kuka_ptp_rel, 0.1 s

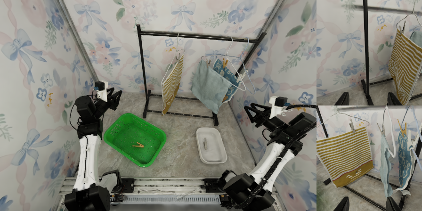R joints -51 58 65 -24 -77 -12, 272 -375 402, 89 46 -8, 45 -89 -10, 44. L joints 14 62 62 0 39 -1, 361 286 413, 90 -43 -1, -43 -90 1, 43. Camera -119 76 893, 63 -1 -78, 0 -100 1

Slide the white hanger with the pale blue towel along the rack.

R: PTP_REL {A1 0.35, A2 0.58, A3 -0.30, A4 2.83, A5 0.69, A6 2.18}
R: GRIP(44.0)
L: GRIP(44.0)
